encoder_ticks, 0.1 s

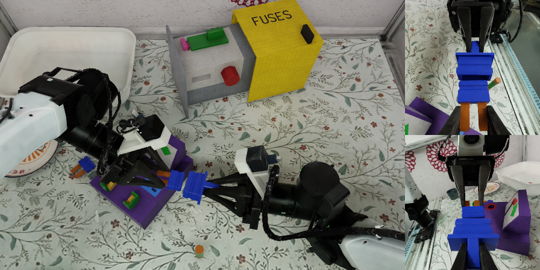R joints 35 80 18 53 -42 12, 207 -16 162, 20 97 -10, 93 -22 -28, 12. L joints -17 99 74 -70 58 77, 231 82 168, -31 -79 -53, -95 19 26, 28. Camera 15 5 708, 49 -1 -87, -1 -100 0
2446,2959,2255,2647,1565,2182,12,1854,3173,2885,1247,2707,2929,28

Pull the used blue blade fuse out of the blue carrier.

2428,2943,2242,2639,1541,2177,0,1846,3174,2885,1246,2707,2929,0
